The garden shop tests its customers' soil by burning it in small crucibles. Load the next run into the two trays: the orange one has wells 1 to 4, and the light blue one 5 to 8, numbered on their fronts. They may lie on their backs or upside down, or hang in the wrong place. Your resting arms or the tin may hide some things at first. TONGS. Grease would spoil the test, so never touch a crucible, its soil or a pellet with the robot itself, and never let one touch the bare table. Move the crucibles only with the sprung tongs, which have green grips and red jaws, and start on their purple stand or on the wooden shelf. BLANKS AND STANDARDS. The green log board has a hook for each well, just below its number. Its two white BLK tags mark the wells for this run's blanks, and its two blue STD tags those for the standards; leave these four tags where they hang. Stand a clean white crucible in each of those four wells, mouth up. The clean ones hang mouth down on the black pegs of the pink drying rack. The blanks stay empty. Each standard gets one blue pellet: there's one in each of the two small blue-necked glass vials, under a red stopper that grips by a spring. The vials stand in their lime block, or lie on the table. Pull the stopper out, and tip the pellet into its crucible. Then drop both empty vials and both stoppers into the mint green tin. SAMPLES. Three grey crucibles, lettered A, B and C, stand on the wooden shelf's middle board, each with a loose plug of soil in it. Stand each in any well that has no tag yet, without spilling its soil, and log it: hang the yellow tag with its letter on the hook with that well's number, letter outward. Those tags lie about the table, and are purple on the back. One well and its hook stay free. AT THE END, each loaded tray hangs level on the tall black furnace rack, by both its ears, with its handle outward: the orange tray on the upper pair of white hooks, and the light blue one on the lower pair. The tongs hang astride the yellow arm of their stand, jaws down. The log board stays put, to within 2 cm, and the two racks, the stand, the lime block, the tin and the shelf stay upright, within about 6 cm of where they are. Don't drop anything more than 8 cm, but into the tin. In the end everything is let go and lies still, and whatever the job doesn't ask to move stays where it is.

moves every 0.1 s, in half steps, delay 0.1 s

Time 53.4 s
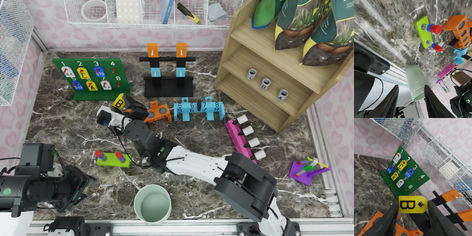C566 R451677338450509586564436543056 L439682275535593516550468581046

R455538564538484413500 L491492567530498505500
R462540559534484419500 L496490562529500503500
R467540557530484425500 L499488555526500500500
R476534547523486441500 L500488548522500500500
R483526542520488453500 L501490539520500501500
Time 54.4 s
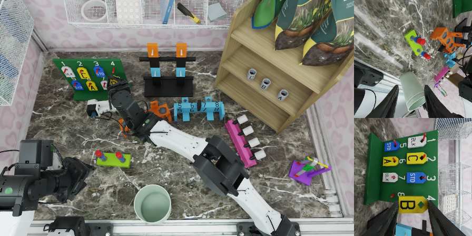C566 R443688362447519583500402522056 L438681284531591528550459576046

R496498510
R494498502
R496498500
R496498500
R496498502
R496498500
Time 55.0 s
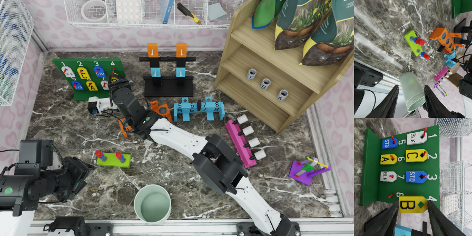C566 R443688365448518583500402522056 L438681284531591529550459576046

hold
hold
hold
hold
hold
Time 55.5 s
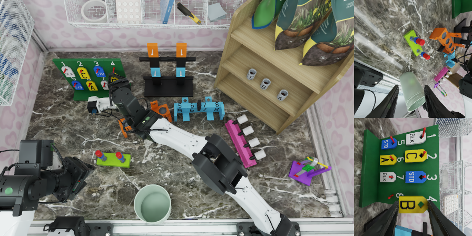C566 R443688365448518583501402522056 L438681284531591529550459576046

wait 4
R501496502
R502492504
R502488504
R502486504
R502492504
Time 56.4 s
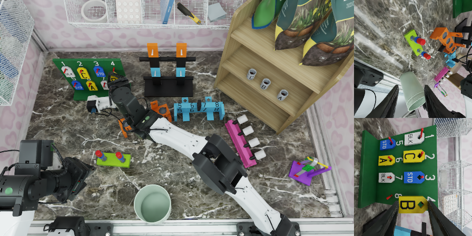C566 R443687365448518584502402522056 L438681284531591528550459576046

R503496503
hold
R503500501
R503500501
hold
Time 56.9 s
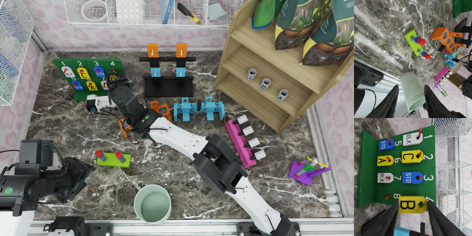C566 R442686365448518584502402522056 L438681284531591528550459576046

R503498501
R503498501
R503498501
hold
hold
hold
hold
hold
R499498498
R499496498
R498496496
R498496496
R499496498
R498496496
R498496496
R498496496
hold
hold
hold
hold
R500496500
hold
hold
R500496500
hold
R500496500
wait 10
R502496504
R502496506
R501496508
R499498509
R499498513
R501500517
R501506519
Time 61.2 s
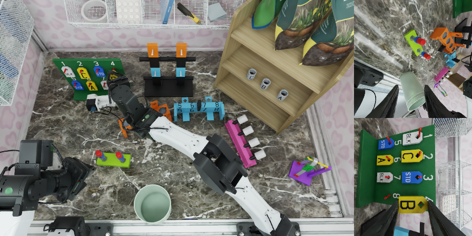C566 R443685366448518584502402522056 L438681284531591528550459576046

R501518517
R499524513
R498530512
R498534510496500495500
R499536509496500495500
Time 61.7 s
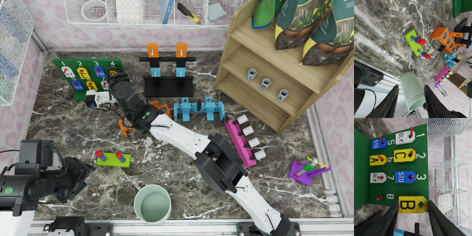C566 R443682367448516584503402520056 L438681284531591528550459576046

R499536509496500495500
R499538509496500495500
R499536507496500495500
R501536508496502495500
R503534507496502495500
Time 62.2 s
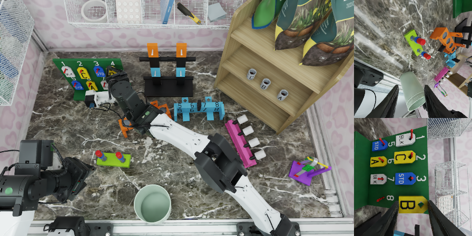C566 R442682367446516583503402521056 L438681284531591528550459576046

R505532507496502495500
R507530506496502495500
R509526505498504494500
R509524505498504494500
R509522505498504494500
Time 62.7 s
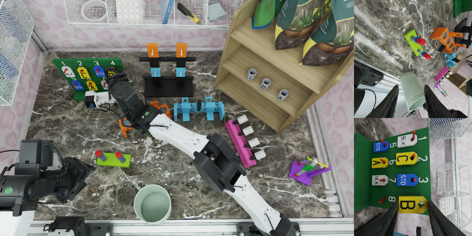C566 R441683368446516583503402521056 L438681284531591528550459576046

R509520505496504495500
R509518505497504497500
R508516503
R508514503
R508512503
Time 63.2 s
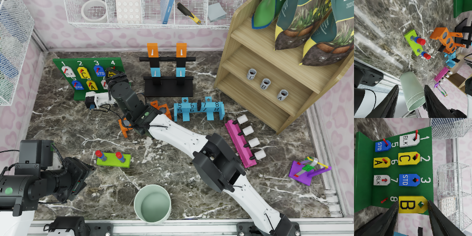C566 R441685368446517583502402521056 L438681284531591528550459576046

R508510503
R507510501
R506508498
R504504494499502498500
R500498489
R496488484
R492484480501498502500
R486478476502492504500
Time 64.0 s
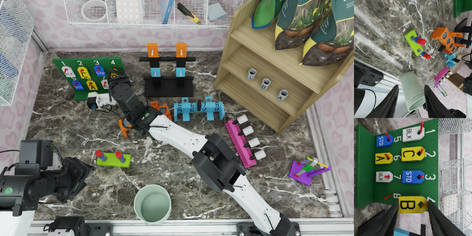C566 R443687368449518584501402522056 L438681284531591528550459576046

R485476474502492504500
R489480474502492504500
R493482477501492502500
R495486476500492500500
R497488477497492497500
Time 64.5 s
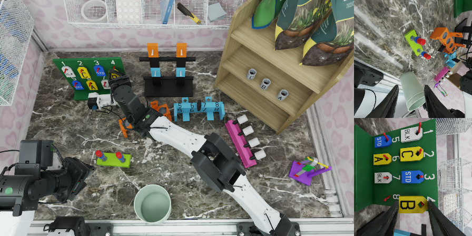C566 R443687368449514585504402519056 L438681284531591528550459576046

R497490477496492495500
R498490479496494495500
R498490479496494495500
R498490479495494493500
R498490479495494493500
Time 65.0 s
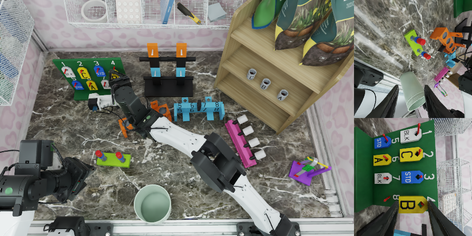C566 R443687368448513584505402518056 L438681284531591528550459576046

R497490482495494493500
R499490481495494493500
R496490480495494493500
R497490482496496495500
R497490482497496497500
R496490484499498498500
R495486487
R494468492504498505500
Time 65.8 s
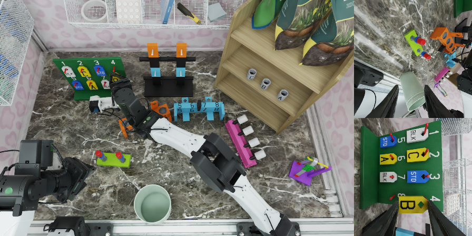C566 R443690367448516584503402520056 L438681284531591528550459576046

R483440490510496513500
R475432487511494517500
R470430484512492519500
R470430484512490519500
R473430487512492519500
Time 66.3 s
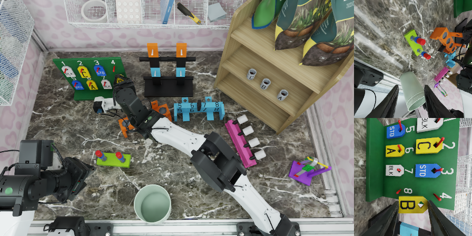C566 R447695368452522585498403524056 L438681283531591528550459576046

R476434488511492517500
R478440489511494515500
R481448491507494512500
R486454493506496508500
R495466498504498505500
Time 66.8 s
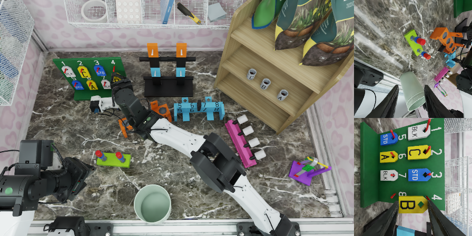C566 R444690367449516585503402520056 L438681283531591528550459576046

R503478501
R504488500
R503496503
R503504501
R503508501
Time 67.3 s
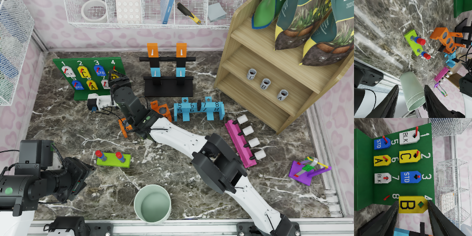C566 R443686367448513584505402518056 L438681283531591528550459576046

R503508501
R503508501
R503508503
R503508501
R503508501
R503508501
R503508501
R503506501
R503506501
R502506504
R503506507
R502504510
R500500511501500502500
R498500516
R498506520
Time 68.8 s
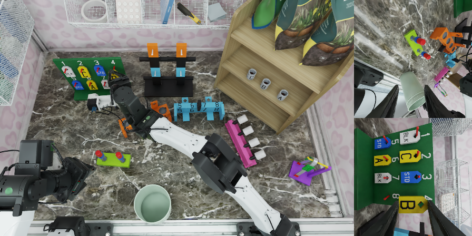C566 R443685367448513584505402518056 L438681283531591528550459576046

R498512522
R500530522
R500546515496500495500
R498554512495500493500
R495556509494500492500
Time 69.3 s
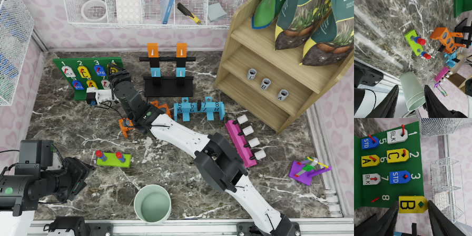C566 R443680369448509585509402516056 L438681283531591528550459576046

R495556509494498492500
R494556507495498493500
R494556507493500494500
R497550508495500493500
R501540508496502495500
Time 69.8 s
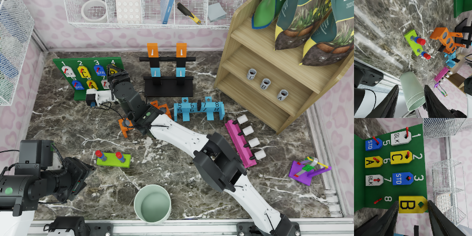C566 R442682369447510584507402516056 L438681283531591528550459576046

R508536508496502495500
R509530507496504495500
R509524507496504495500
R511522506496504495500
R511520506496504495500
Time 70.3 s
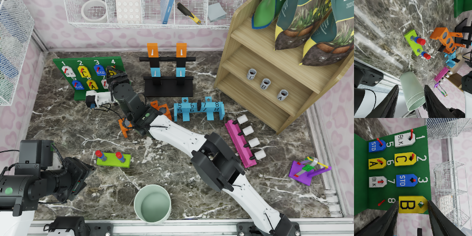C566 R441684369446511583507402517056 L438681283531591528550459576046

R511516506497504497500
R509516507
R509516505
R508512503
R506508500
R504500494500502500500
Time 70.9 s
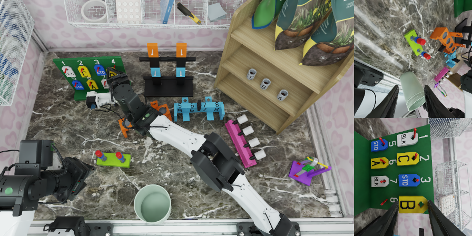C566 R441686369446512583506402517056 L438681283531591528550459576046

R502494490
R498486486
R493470483504500505500
R492462482505498507500
R492458482506498508500
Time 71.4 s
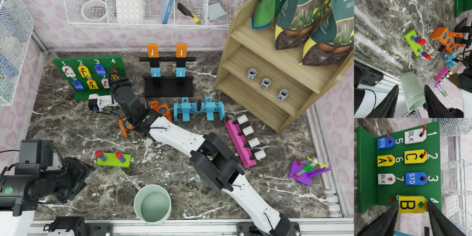C566 R443690368448515584502402520056 L438681283531591528550459576046

R488446481509494511500
R483432481511492517500
R480428478512490519500
R479420481514490518500
R474412478515490520500
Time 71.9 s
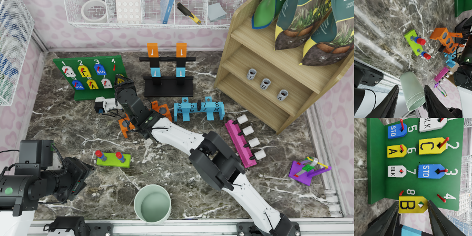C566 R447697369451521585498403523056 L438681283531591528550459576046

R467400479515490522500
R465396478516490524500
R467396477515490522500
R467396477515488522500
R465396478515488522500
R470400480515490522500
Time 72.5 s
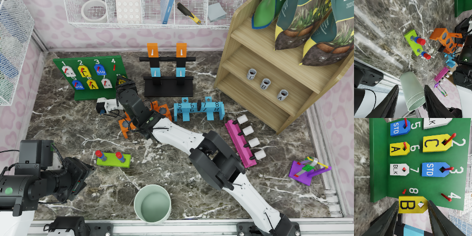C566 R448699369452521585498403523056 L438681283531591528550459576046

R473406483515492520500
R478420483511492517500
R484446487508494510500
R491480495
R499508503
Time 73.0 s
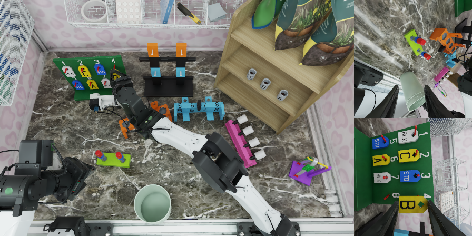C566 R444686367447511584507402516056 L438681283531591528550459576046

R502518504
R502520504
R502518504
R502520504
R502520504
R502522504
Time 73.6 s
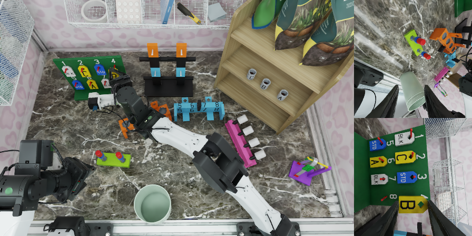C566 R443684367447509584508402515056 L438681283531591528550459576046

R502522504
R503520503
R501520502
R501518502
R501518502
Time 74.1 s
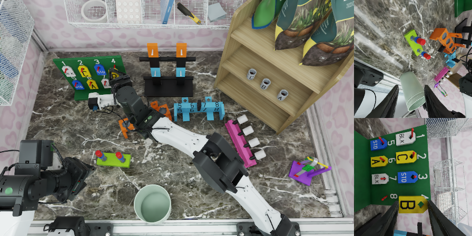C566 R443684367447510584507401516056 L438681283531591528550459576046

R501514502
R500506500
hold
hold
hold
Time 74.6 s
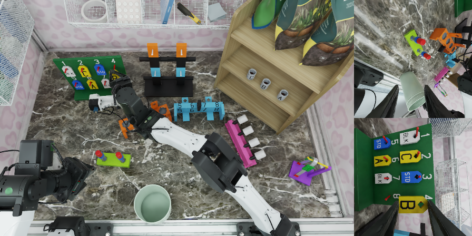C566 R443686367447511584506402517056 L438681284531591528550459576046

R501498502
R500498506
R499500509
R498500512499498498500
R498502512
R499504513
R502504516
R502506516
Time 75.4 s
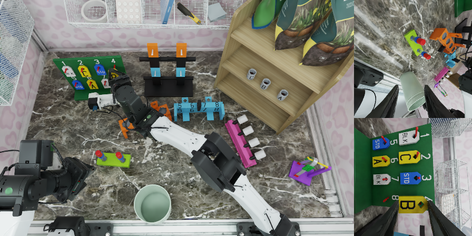C566 R442686368446511584505402517056 L438681284531591528550459576046

R502504516
R502504514
R501502508
R500502506
hold
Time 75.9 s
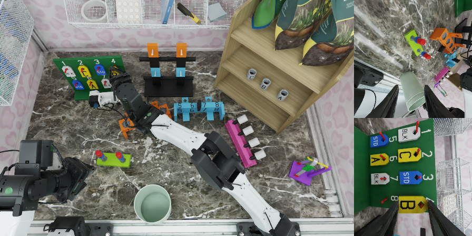C566 R443687371446512584505402517056 L438681284531591528550459576046

hold
hold
hold
hold
hold
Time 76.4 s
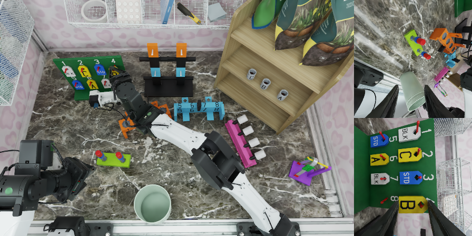C566 R443687371446512583505402517056 L438681284531591528550459576046

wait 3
R499502503
R499504507
R501504513
R502504514
R505504511500502500514
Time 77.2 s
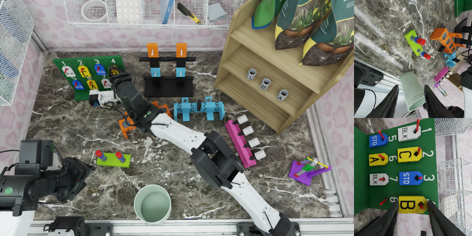C566 R442687372446512583505402517056 L438681284531591528550459576046

R502502506500500500513
R500502500500500500508
hold
hold
hold
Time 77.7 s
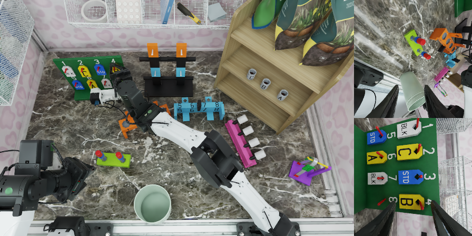C566 R443687374446512584505402517068 L438681284531591528550459576046

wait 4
R505488487502502504500
R508474473506502508500
R527472454504504509500
R540448440505508511500
R539448436496508512500
R529450445491508519500
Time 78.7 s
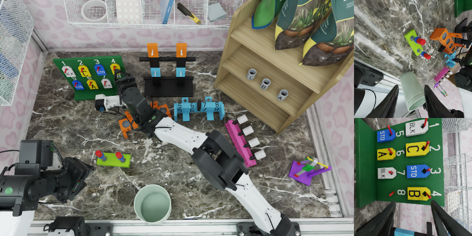C566 R447692368447513584504402518069 L438681284531591528550459576046

R530450447479514533494
R538456445467520540494
R555452428455526553486
R564450413447532565489
R572452403446534568484
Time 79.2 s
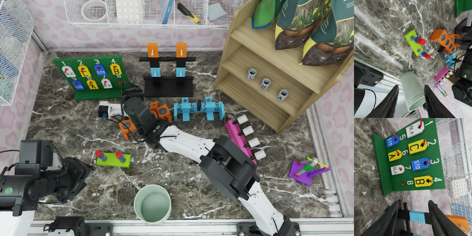C566 R453692356452522585520408535055 L438681284531591528550459576046

R575454404448536569490
R573468416455536564488
R569482426458536561493
R555504440461538562500
R546522449460538566500
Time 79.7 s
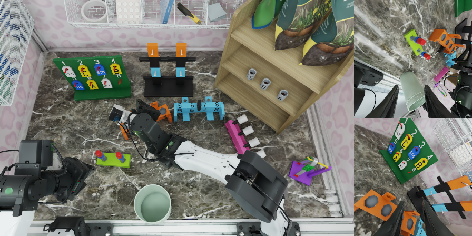C566 R462688340458531585553432551036 L438681284531591528550459576046

R537552454458542571500
R533572458458548576500
R531572459461548572500
R529578460463548567500
R529578464468538548500
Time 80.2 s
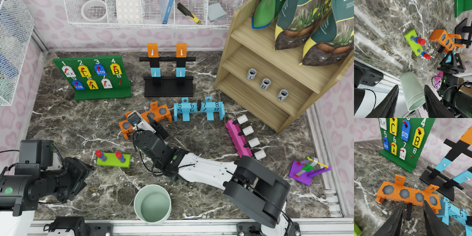C566 R468701330467541585585474546036 L438681284531591528550459576046

R528572469473530535500
R521544478481520523500
R515526485489516515500
R509512490494510511500
R509508490498506505500
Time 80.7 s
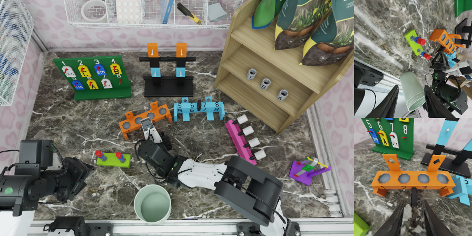C566 R471711327471548583593495536036 L438681284531591528550459576046

R509504490
R509504490
R509504490
R509504490
R508502492
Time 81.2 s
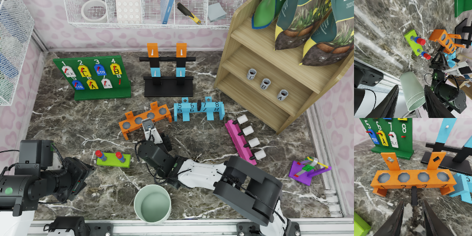C566 R471712326471549582594497535036 L438681284531591528550459576046

R506496498
R503492501
R503492503
R501492502
R500494500
